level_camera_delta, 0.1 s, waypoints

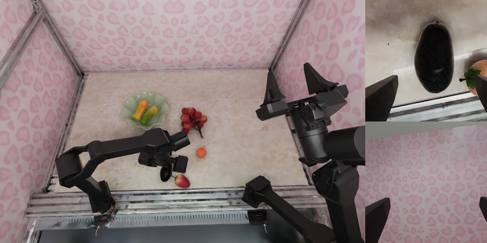R 237 332 335, -26 -38 89, 96 0 28, 86. L -78 819 287, 1 100 0, 98 -1 -21, 69. Camera 901, 0 85 53, 100 0 0

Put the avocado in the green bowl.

R501500500500500501500 L499521504500500500501
